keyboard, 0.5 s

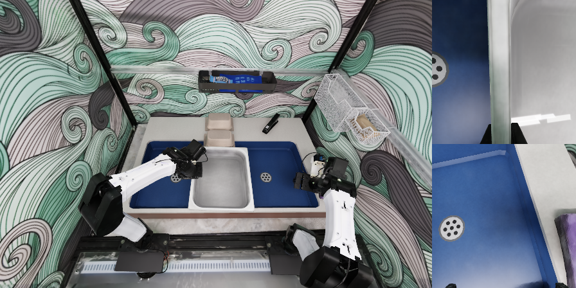R 407 691 356, 8 85 52, 98 3 -20, 91. L -84 722 409, 14 94 31, 99 -15 -1, 14. Camera 857, 2 77 63, 100 -2 0

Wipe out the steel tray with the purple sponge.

R> d60 f7 s5 i2 e1 l1 L> x14
